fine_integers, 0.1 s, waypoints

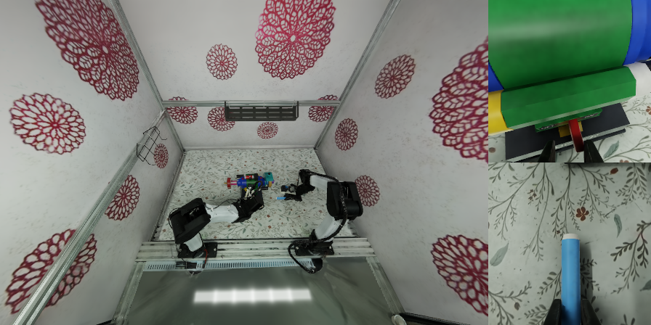R 281 -214 28, 0 57 -82, 100 -1 0, 14. L 266 13 71, 77 -21 -60, -22 -97 5, 23. Camera -137 65 878, 65 -1 -76, -2 -100 0
28072,-21432,2849,-18788,-18637,-5895,1446,26565,1349,7126,26729,-2696,13268,2301

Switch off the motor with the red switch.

28008,-21343,2840,-18757,-18620,-5893,0,26566,1348,7126,26729,-2696,13269,2200
